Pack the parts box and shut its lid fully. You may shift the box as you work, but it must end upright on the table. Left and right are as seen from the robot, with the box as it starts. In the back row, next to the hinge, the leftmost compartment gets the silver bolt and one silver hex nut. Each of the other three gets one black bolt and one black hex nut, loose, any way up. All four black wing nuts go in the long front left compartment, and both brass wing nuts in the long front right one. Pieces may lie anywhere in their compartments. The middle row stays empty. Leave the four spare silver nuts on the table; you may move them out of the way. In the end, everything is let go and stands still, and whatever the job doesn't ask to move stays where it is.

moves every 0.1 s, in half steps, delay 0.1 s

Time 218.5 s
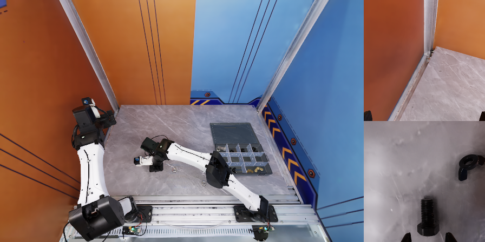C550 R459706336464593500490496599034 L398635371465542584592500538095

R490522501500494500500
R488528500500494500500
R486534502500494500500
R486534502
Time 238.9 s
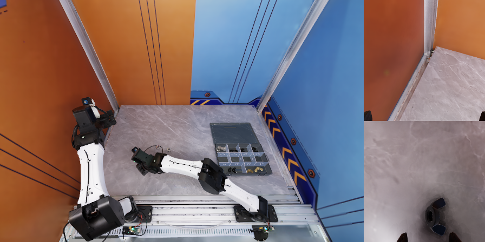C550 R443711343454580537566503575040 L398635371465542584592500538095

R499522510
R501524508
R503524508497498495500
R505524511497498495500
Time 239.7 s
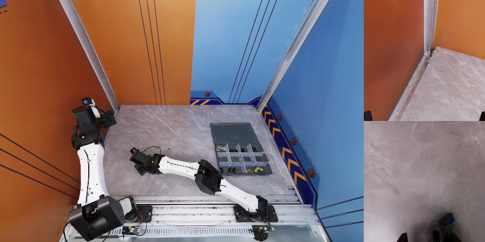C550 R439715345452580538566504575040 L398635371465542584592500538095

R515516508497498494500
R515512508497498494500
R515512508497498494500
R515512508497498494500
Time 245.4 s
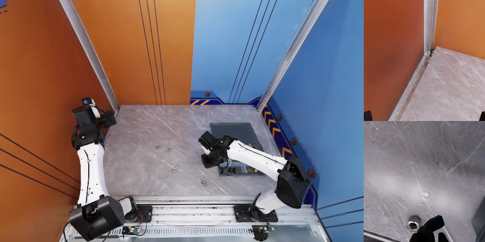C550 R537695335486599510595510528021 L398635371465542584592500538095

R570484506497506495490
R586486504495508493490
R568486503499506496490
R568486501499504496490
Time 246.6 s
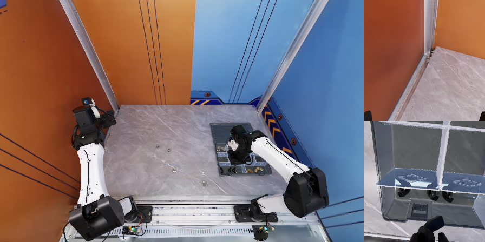C550 R572694336495600501600505507021 L398635371465542584592500538095

R559512500499500492490
R550530501497504490490
R543542508499506490490
R522530515503502490490
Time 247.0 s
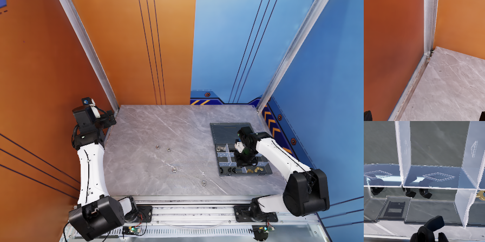C550 R581698334497600496600503503021 L398635371465542584592500538095

R514530518505498493490
R509528521507498495490
R509532519507498495490
R508532517507498495490
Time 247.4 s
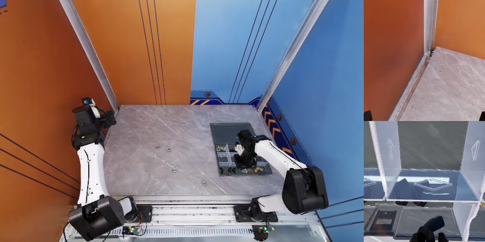C550 R582704334499600495600502503021 L398635371465542584592500538095

R507526519507498495490
R507514519506498497490
R507510519506498497490
R508512517506498497490
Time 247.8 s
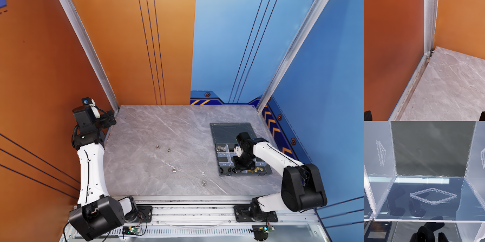C550 R582708334499600496600501503021 L398635371465542584592500538095

R508514513505500497490
R509516511
R508514513
R508508513
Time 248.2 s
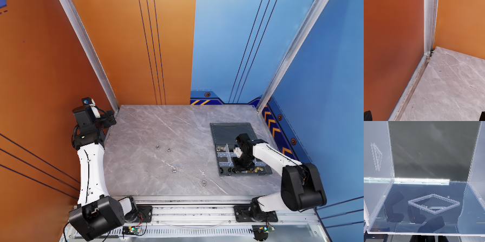C550 R582711333499600496600501503021 L398635371465542584592500538095

R508504515
R508500515
R508500513
R509500511
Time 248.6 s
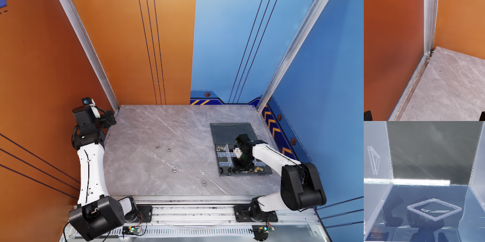C550 R582712334499600497600502503021 L398635371465542584592500538095

R509500511
R507498511
R505496509
R503494508
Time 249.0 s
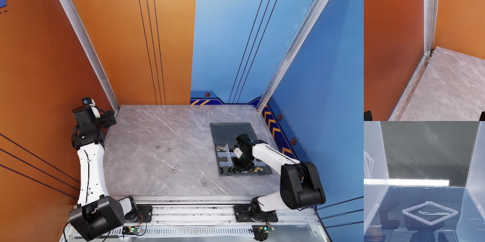C550 R583712334500600497600500503021 L398635371465542584592500538095

R501494508
R499494508
R499494508
R499496506
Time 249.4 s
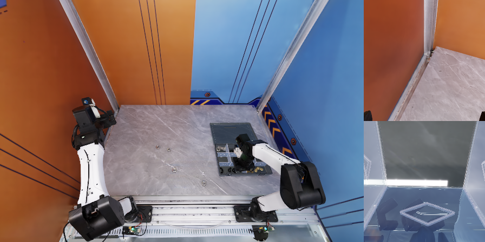C550 R583712334500600497600500503021 L398635371465542584592500538095

R499498504
hold
hold
R500500500500500500514
R500500500500500500514
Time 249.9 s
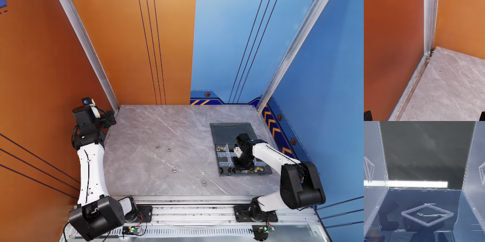C550 R583712335500600498600500503021 L398635371465542584592500538095

R500500500500500500512
hold
hold
hold
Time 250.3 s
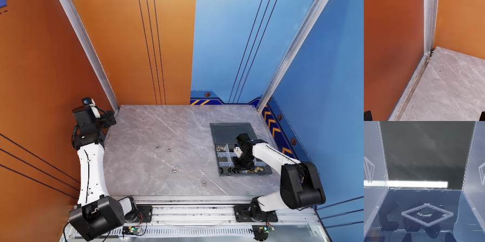C550 R583711335500600498600500503033 L398635371465542584592500538095

R500464500502500500500
R500426500506500501500
R500402500518500500500
R501398492528500500500
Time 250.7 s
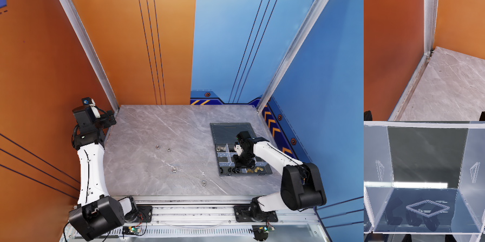C550 R583706337500600502600500503033 L398635371465542584592500538095

R506408483532500500500
R508416483533500498500
R513418494535500499500
R514418502536500499500
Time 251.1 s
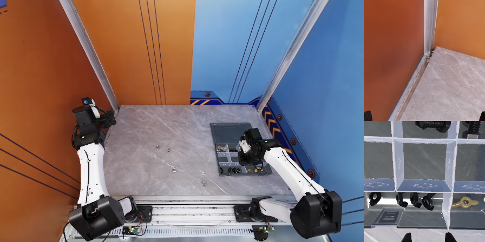C550 R584690337499598521600500503033 L398635371465542584592500538095

R519434511534500501500
R524450515532500500500
R518472515520498499500
R506486513514496500500
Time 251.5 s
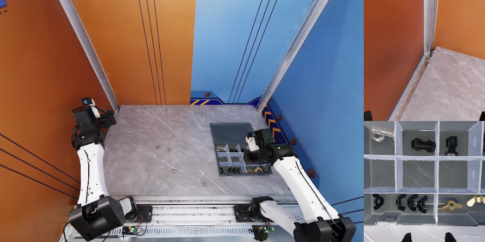C550 R587680338500593537600500502033 L398635371465542584592500538095

R497494510508496501500
R495496509506498503500
R495496507506498503500
R495496507506498503500
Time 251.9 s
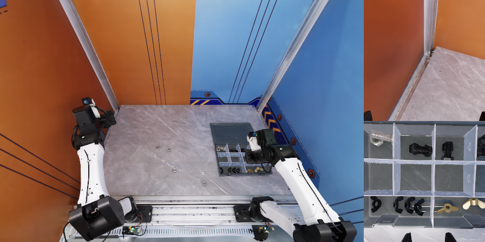C550 R588679339500592539600499503033 L398635371465542584592500538095

R495496505
R497498504
hold
hold
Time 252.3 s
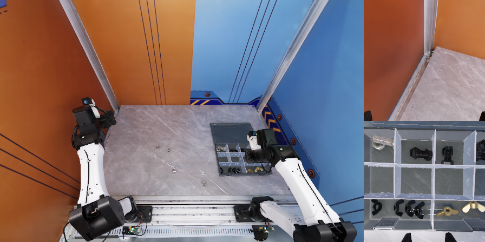C550 R588679340500591541600499503033 L398635371465542584592500538095

R498504498
R498504498
R499504496
R501504496
R500504498
hold
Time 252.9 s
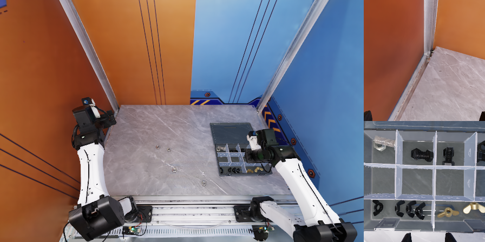C550 R587679340499591542600499504033 L398635371465542584592500538095

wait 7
R485504524498500500500
R471508550494500499500
R467506560
R461496577500504500500
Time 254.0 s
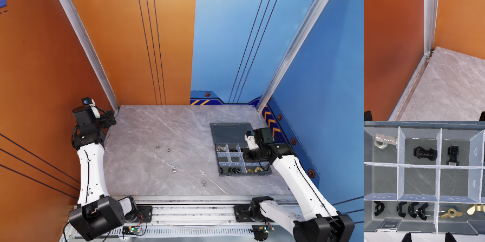C550 R585682342498593537600500505033 L398635371465542584592500538095

R464492584504506499500
R459488593506506499500
R472490571506506499500
R472494569504506499500
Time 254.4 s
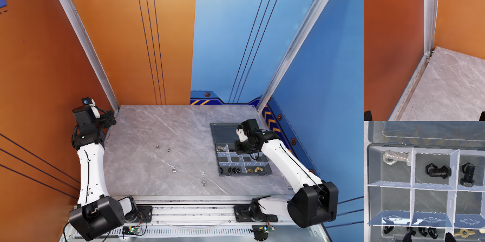C550 R579684353498594533600500506033 L398635371465542584592500538095

R468494572502506498500
R458498587500504498500
R467500566
R471500563500504498500
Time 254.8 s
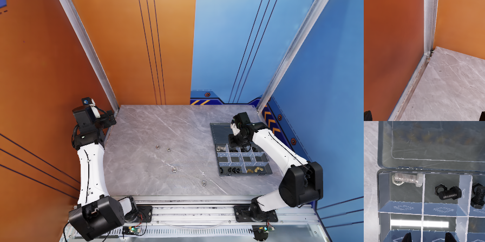C550 R574686364498595530600500505033 L398635371465542584592500538095

R468498568500504498500
R458502583498504498500
R468506558
R469510550494502497500
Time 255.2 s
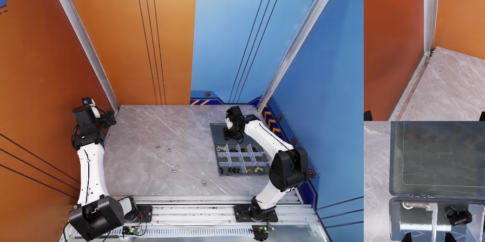C550 R568688375498595530600501504033 L398635371465542584592500538095

R468506554492502497500
R460508573492502497500
R467512550492502497500
R468518542488502496500
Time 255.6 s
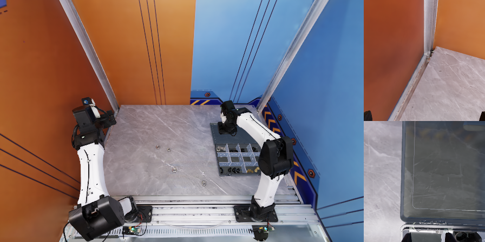C550 R563689386498596528600501504033 L398635371465542584592500538095

R466516544488502496500
R457516565490502497500
R466520540490502497500
R472534528486502496500
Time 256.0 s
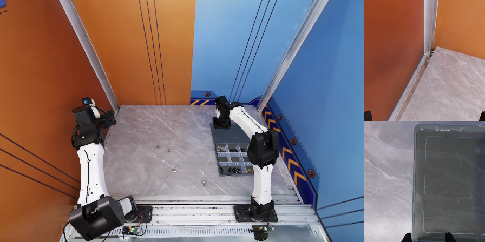C550 R558692397498596526600501504033 L398635371465542584592500538095

R476536525484502496500
R473538537488502496500
R477538523488502496500
R483540504486502496500
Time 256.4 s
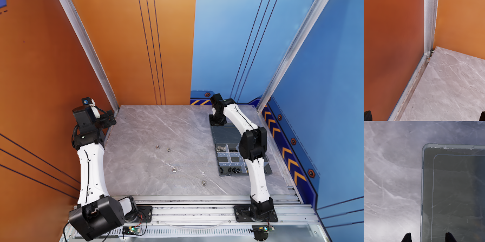C550 R555696404499597523600500504033 L398635371465542584592500538095

R486534498488500496500
R486530498490500499500
R488530498492500499500
R488528498492500499500
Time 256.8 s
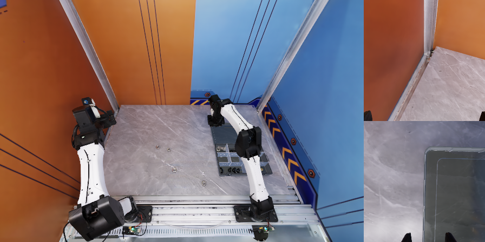C550 R554701406500598520600499503033 L398635371465542584592500538095

R488526498494500497500
R488526502
R490526501494500497500
R488524502
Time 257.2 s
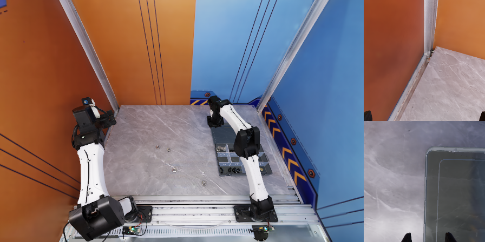C550 R554703407500598518600499503033 L398635371465542584592500538095

R488518498
R491514495
R491510493
R491510493
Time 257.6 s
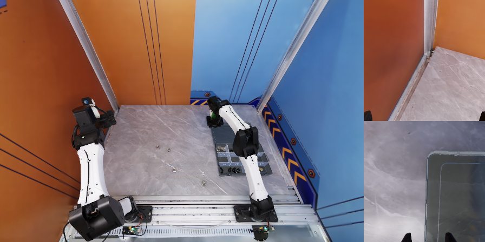C550 R553705407500598518600499503033 L398635371465542584592500538095

R491510493
R491510493
R491508495
R495508495
R498504498
hold
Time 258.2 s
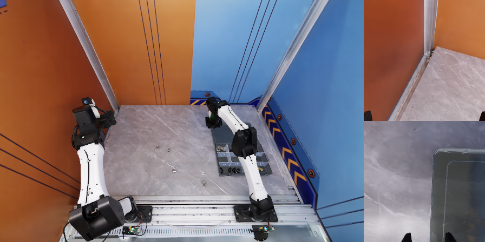C550 R552706407500599517600499504033 L398635371465542584592500538095

hold
hold
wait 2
R503506505502502500491
R505510507502504500491
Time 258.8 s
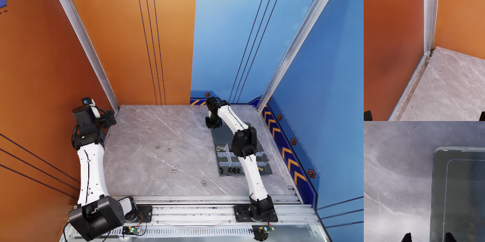C550 R552706407501599516600499504031 L398635371465542584592500538095

R505516509502504500494
R507520511502504500500
R507522509
R507526507
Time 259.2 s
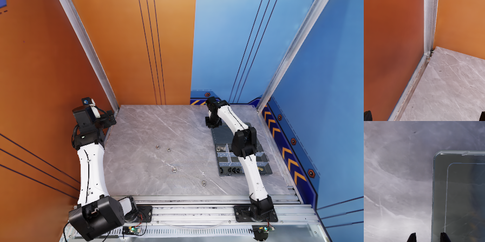C550 R551706408500598518600499503024 L398635371465542584592500538095

R506530503
R506532501
R506532501
R505526505
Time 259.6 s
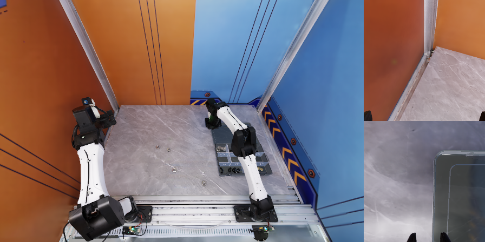C550 R551710407500599517600499502024 L398635371465542584592500538095

R503522506
R503522506
R505522505
R505524505
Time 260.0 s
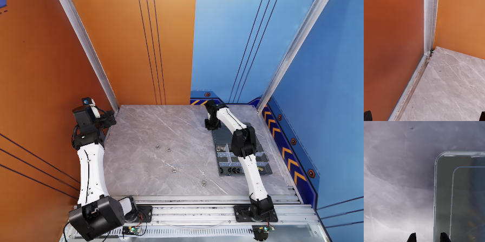C550 R551713408500599517600499502024 L398635371465542584592500538095

R506526503
R504526503
R504526503
R504522503
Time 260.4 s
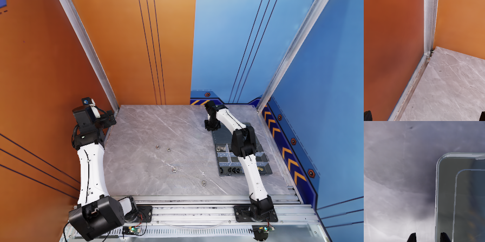C550 R551715408500599517600499502024 L398635371465542584592500538095

R506518503
R506514501
R506514499
R506514499
